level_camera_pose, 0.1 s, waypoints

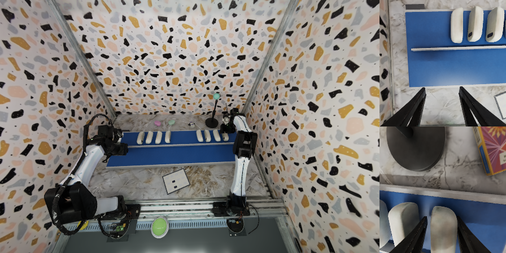R 299 825 667, -18 96 24, 98 15 12, 51. L -393 719 421, -1 92 40, 100 0 3, 59. Camera 873, 2 75 66, 100 -3 0
R575706417482596524598515512051 L402680355499592540600500503059

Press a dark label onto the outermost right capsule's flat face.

R576705416484596523598514511052 L402680355499592539600500503059
